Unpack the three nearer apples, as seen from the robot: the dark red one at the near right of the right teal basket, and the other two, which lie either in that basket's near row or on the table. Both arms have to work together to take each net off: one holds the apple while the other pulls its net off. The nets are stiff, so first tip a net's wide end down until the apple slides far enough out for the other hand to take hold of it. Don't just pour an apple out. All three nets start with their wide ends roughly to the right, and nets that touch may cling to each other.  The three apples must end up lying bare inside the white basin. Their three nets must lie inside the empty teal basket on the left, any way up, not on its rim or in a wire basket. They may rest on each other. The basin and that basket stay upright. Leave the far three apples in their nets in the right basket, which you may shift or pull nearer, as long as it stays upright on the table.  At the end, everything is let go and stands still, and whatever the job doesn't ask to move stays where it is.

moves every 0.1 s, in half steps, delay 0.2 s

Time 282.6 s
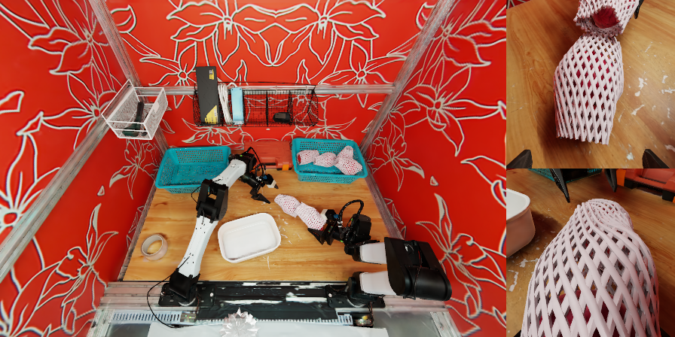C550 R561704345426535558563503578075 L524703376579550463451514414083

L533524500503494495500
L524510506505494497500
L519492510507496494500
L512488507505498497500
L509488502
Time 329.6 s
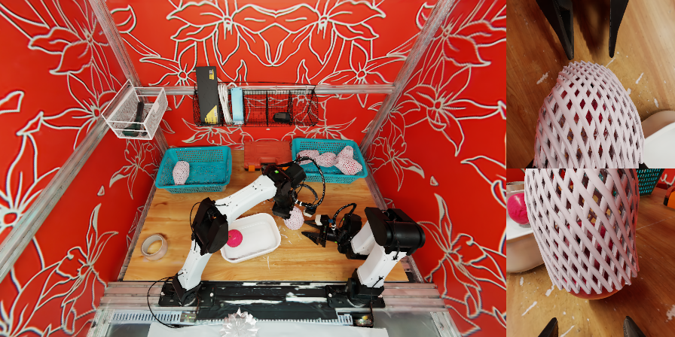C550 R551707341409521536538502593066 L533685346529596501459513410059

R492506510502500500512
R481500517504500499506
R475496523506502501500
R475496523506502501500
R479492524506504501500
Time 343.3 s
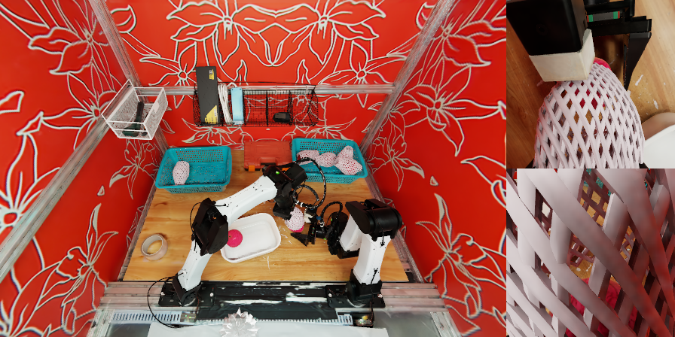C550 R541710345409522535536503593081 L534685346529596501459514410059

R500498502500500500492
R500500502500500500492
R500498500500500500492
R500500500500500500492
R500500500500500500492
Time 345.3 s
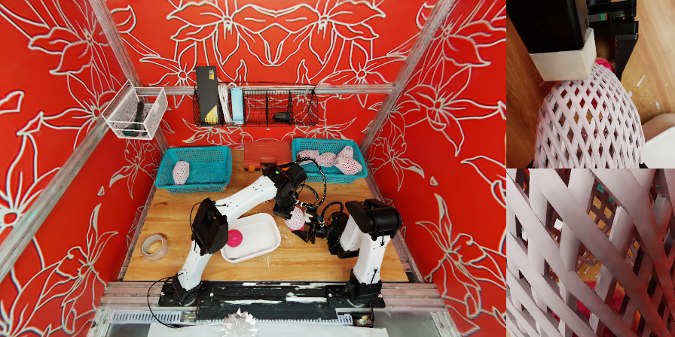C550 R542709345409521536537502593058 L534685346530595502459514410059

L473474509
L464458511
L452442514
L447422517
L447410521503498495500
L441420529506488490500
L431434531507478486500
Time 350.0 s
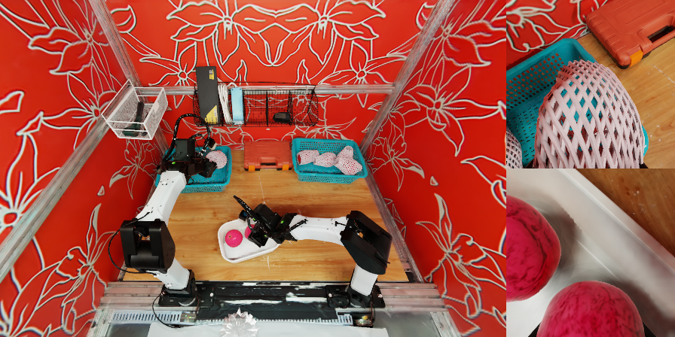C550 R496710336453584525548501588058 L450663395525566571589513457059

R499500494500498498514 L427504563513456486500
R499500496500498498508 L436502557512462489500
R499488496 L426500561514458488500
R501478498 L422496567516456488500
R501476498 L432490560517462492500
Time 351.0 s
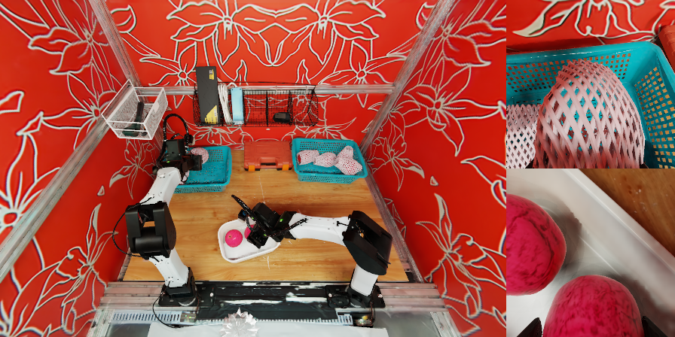C550 R496703335454585525548501588071 L429672408504564576600498496059

R511404493 L475526533511486502500
R511426493 L478552528507488502500
R513454493 L479570524504490501500
R513476493 L481552523505490503500
R509478496 L481548523507490502500
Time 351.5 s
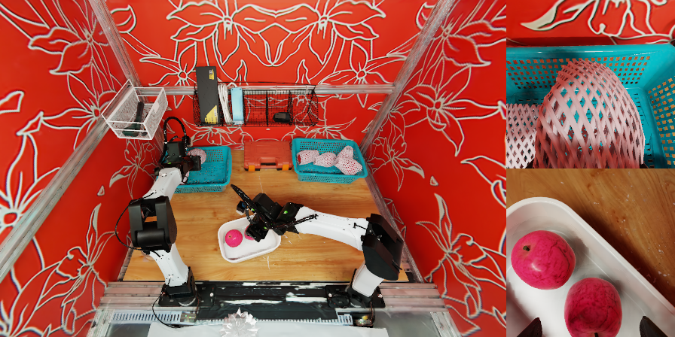C550 R496692335453585525547500588071 L428680410503565576600497499059

R506476499 L482536527509490504500
R502474500 L481538525509490504500
R499476502503500505500 L483540523507492502500
R497484503 L485534522507492502500
R499494502 L485526522509492504500
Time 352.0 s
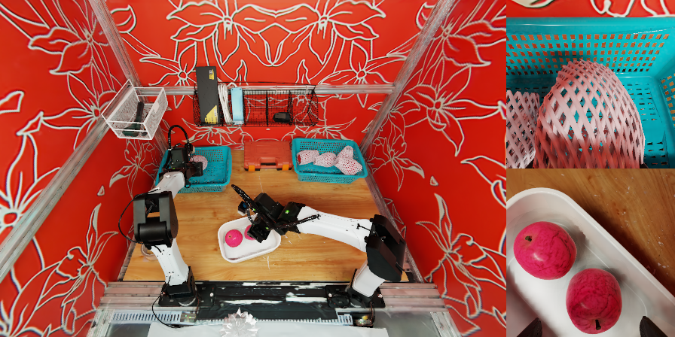C550 R497690334454585525547501588071 L427690410502567574600496500059

L485520522509492504500
L484520520509492504500
L484518520509492504500
L484518520507492504500
L484518520507492504500
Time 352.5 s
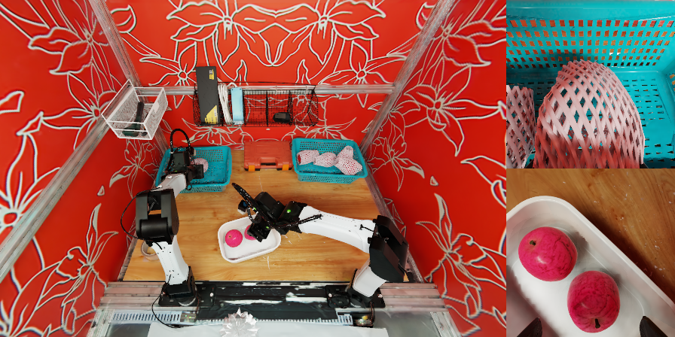C550 R497689335453585525547500588071 L427694411502567574600496500059

L484518520507492504500
L486512520509492504500
L486508518509492504500
L485506516507492502500
L485504516507492502500
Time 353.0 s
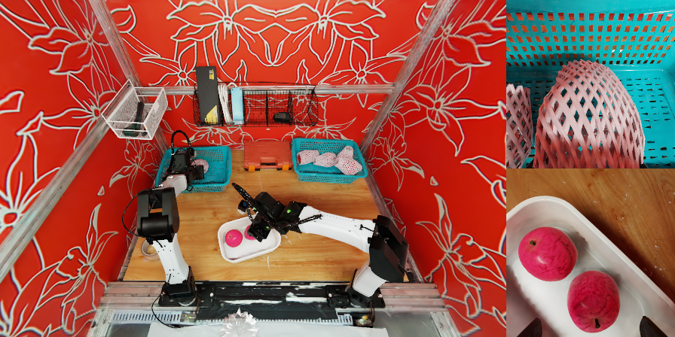C550 R497689335453585525547500588071 L427696412502567574600496501059

L487504515507494504500
L489502513507494502522
L490500511505496503522
L493500506502498501513
L497498503
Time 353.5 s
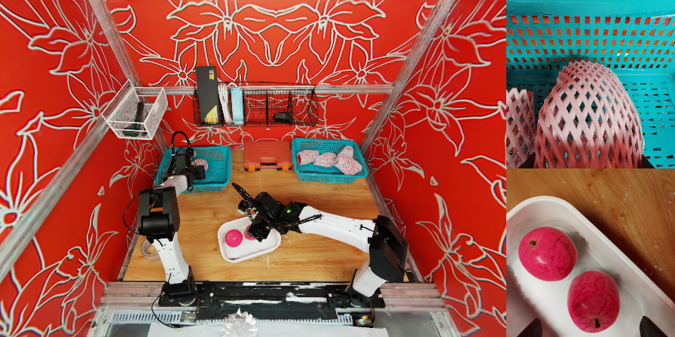C550 R497689335453585525547500588071 L426697413500565576600497503079

hold
hold
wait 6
R525500517502498493500 L501484494
R549496533503494489500 L500470490
R568494543505492486500 L501460485
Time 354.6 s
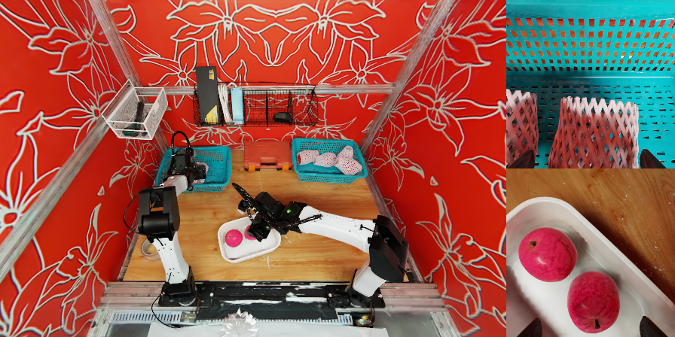C550 R497689335453584525547500588071 L425697414499565576600497504080

R579490547506490484500 L501440485
R579482538506486484500 L501422487
R576482533504484485500 L500412490506500501500
R576482533504484485495 L500406490509500502500
R576484533503482485495 L501408485506500501500
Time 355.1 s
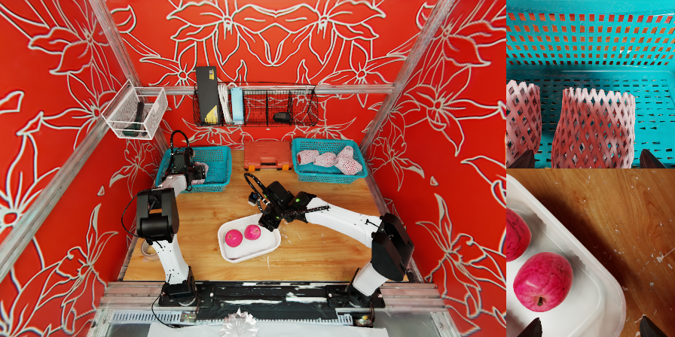C550 R513689348461588529546491588070 L425692411499567575600497504080

R575484531503482485495 L502412481
R575484531503482485494 L503414462504500501510
R575484531503482485495 L506418441502500501510
R573486528503482485500 L509422426502500501506
R573488530503482485500 L510434413500500500509
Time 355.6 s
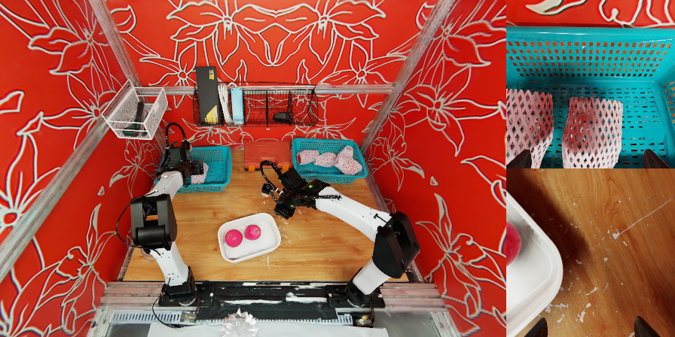C550 R528686358468590530541484590061 L426678406499564577600497504089

R575490529500480484500 L509450409496500501508
R573492528500482484500 L509458411
R571498530498482484495 L505474437
R571508528496482483495 L503488462
R571514528493482481495 L503502479
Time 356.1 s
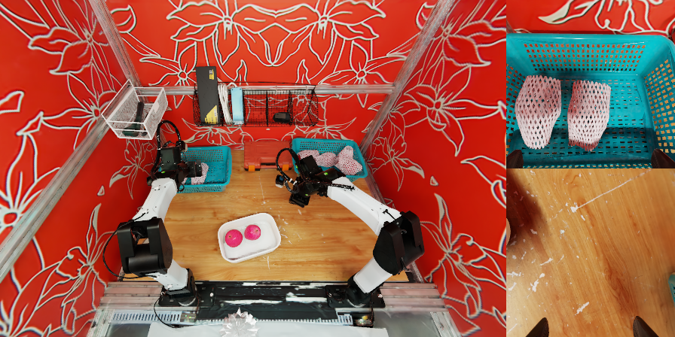C550 R542682367473590535535476590059 L427667394499563578600497504097

R571512528493482481494 L502506483
R571510530496482483495 L503504485
R571508530496482483500 L501502487
R573510530496484483500 L502498489
R574510531495484481500 L501492494
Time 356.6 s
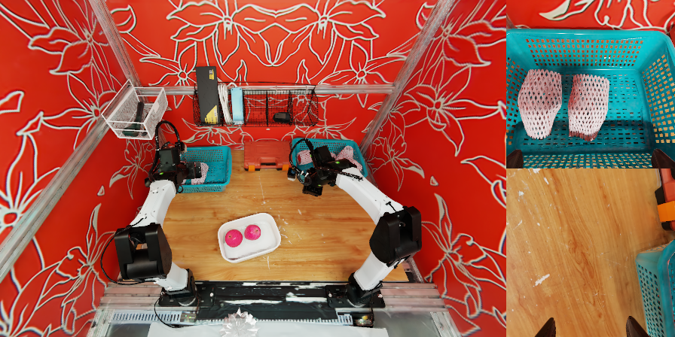C550 R557680377480591536527470591050 L427669392499565576600497504097

R571512530493484481500 L501490496
R574512531493484481500 L501494498
R574512531493486481500
R570514526494486483500
R548516513493488487500
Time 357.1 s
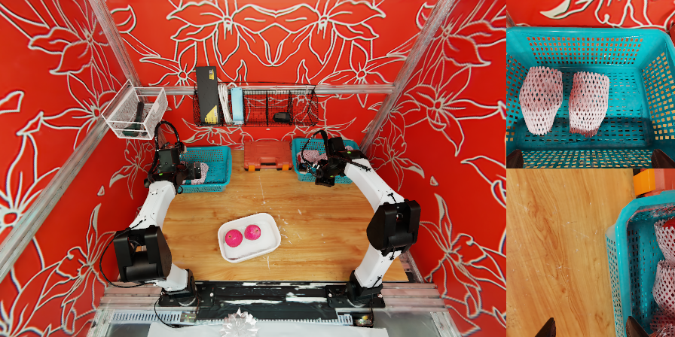C550 R572678387487591538519464591050 L427667391498565576600497504097

R541518507491488488500
R534518506489490490500
R535516508489492490500
R534518506490494492500
R527520500490494492500
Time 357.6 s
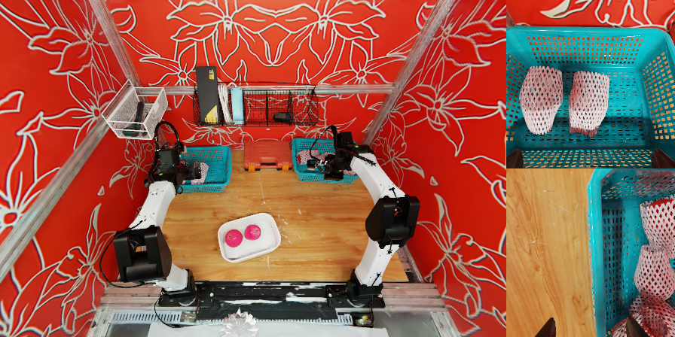C550 R580677393491591540512461591050 L427668391498565576600497504097

R522522497488494495500
R519522495488496495500
R520520497489496497500
R520520497489496497500
R517520496489496497500
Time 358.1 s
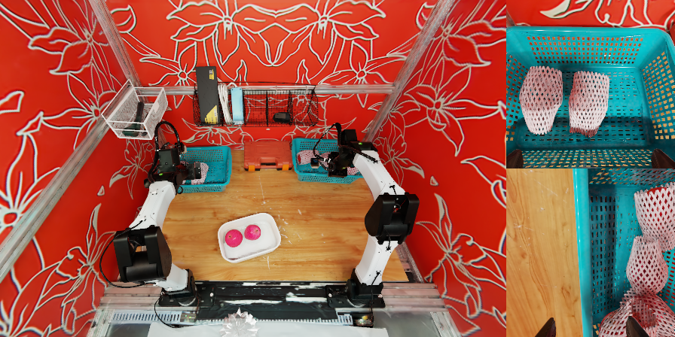C550 R585677396494591541509460591050 L427668391498565576600498504097

R511522493489498497500
R507524488489498498500
R505524486489498498500
R503524487489498498500
R503524487487500499500
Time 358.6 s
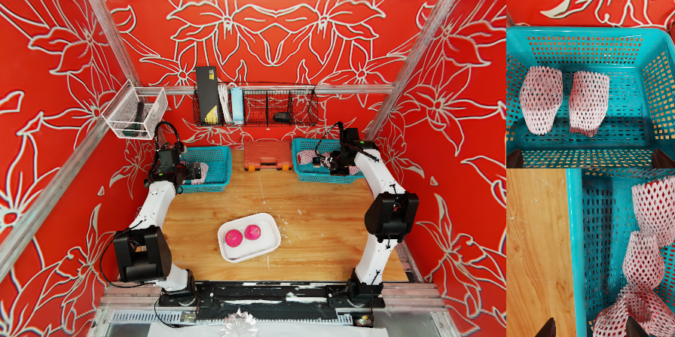C550 R586676396494591541507460591050 L427668391498565576600498504097

R503524487488500501500
R503522489490500500500
R502516491492500500500
R501508494
R499504496
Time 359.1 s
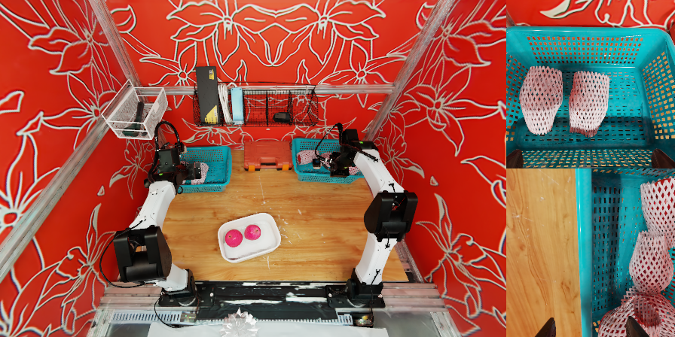C550 R587679395495593537507464593050 L427668391498565576600498504097

hold
hold
hold
hold
R500498502
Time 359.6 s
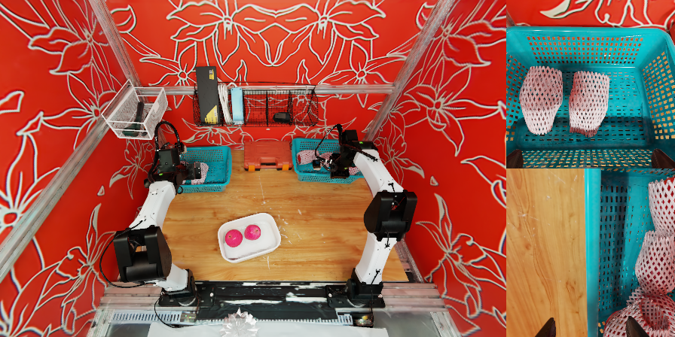C550 R587680395495593536507465593050 L427668391498565576600498504097

R500498502
R498520511
R497542521502502500500
R494556526
R494564524
R495554522
R496542519502504501500
R496534517
R495536514
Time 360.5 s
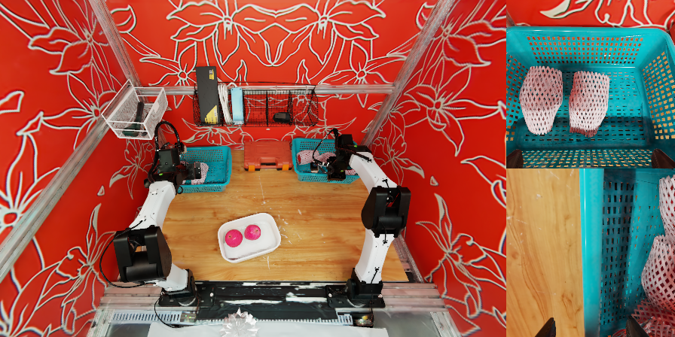C550 R587690399495593536507465593050 L427668391498565576600498504097

R494528508502504501495
R495522503500504500495
R494512501500504500492
R494510501500502500492
R494508499500502500492
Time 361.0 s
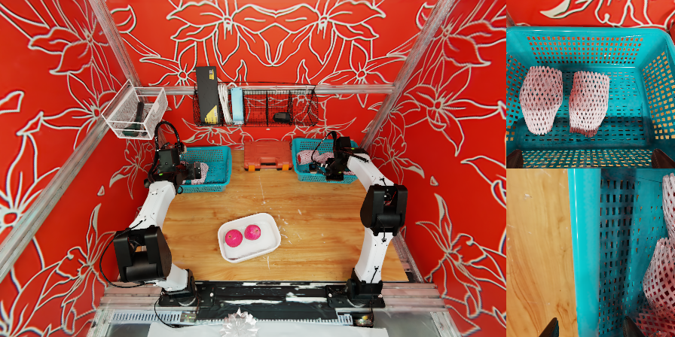C550 R587693400495593536508464593043 L427668391498565576600498504097

R494508499500502500492
R493508498498502500492
R495508497498502500492
R495506497498500500492
R500504498500500500492
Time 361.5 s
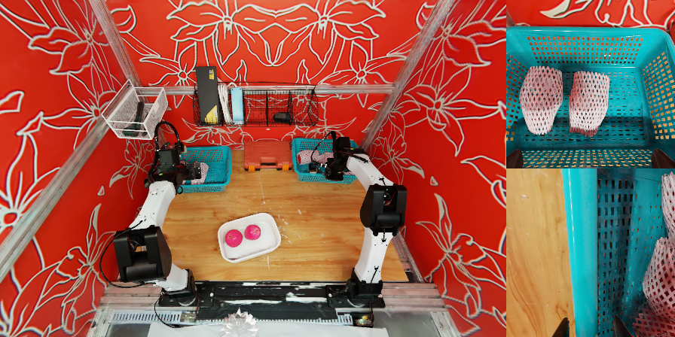C550 R587693401495593537509464593026 L427668391498565576600498504097

R500502498500500500492
R500500500500500500492
R500496500500500500492
R500496500500500500494
R500496500500500500495
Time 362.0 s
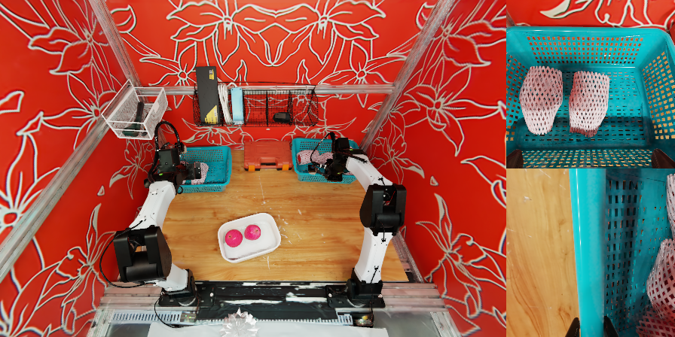C550 R587694400496593536509464593014 L427668391498565576600498504097

R500496500500500502495
R502496500500500502495
R503498485500500502506
R501496469
R499498447
